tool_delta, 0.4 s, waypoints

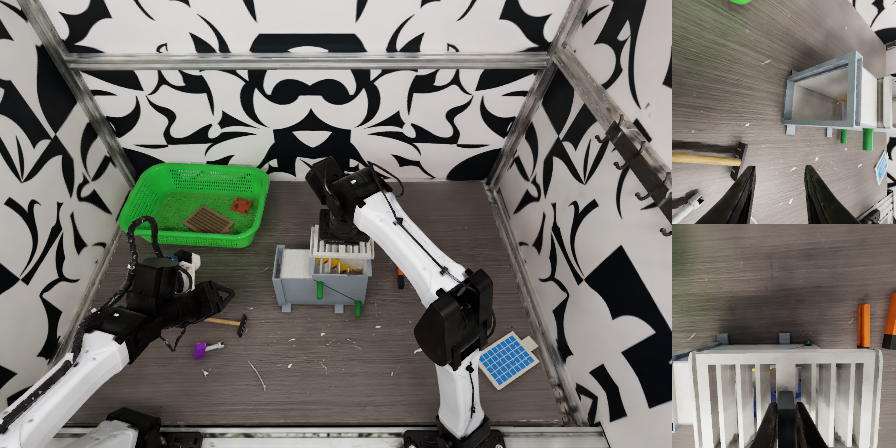R 21 674 491, -1 94 35, 100 2 -2, 11. L -236 748 380, 47 69 55, 79 -61 8, 34. Camera 884, 1 79 62, 100 -1 0

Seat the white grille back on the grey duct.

R481498503499499499489 L500500500500500500501
